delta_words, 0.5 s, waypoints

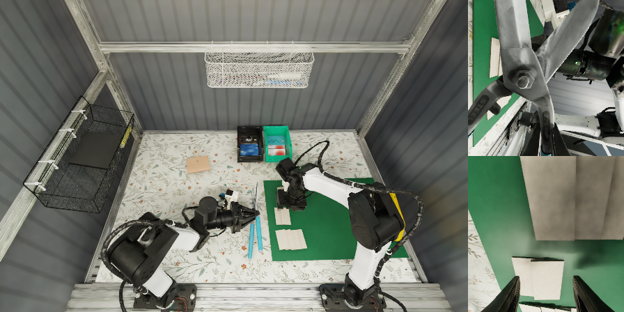R 189 867 409, -10 100 -1, 100 10 -1, 53. L 59 772 341, 97 16 20, 12 -97 20, 13. Camera 900, -2 79 61, 100 2 0

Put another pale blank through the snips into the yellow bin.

R down 14 tipright 1 L right 0 tipaway 0 close 13
